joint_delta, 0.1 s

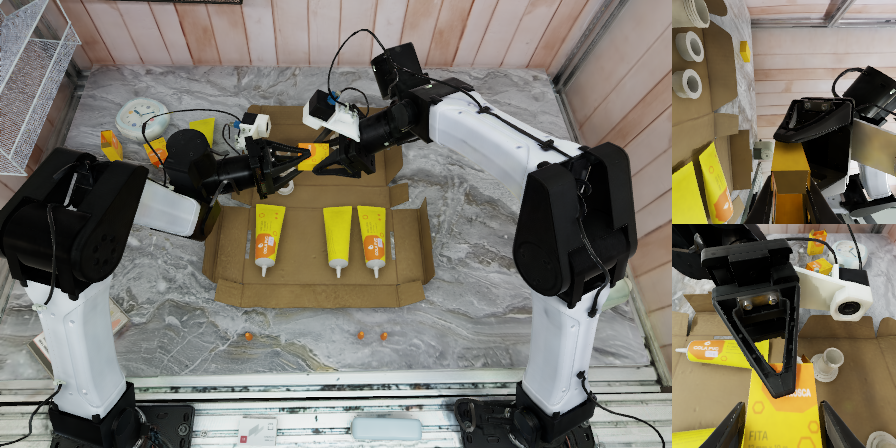R joints 24 123 99 -36 -48 -52, 414 12 134, 1 81 -58, 100 -1 0, 52. L joints -16 124 54 72 60 -93, 411 40 132, 26 -97 1, 1 1 100, 20. Camera -5 8 702, 45 -3 -89, -2 -100 3

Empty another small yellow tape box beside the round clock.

R499497501497499499514 L500500500500500500499
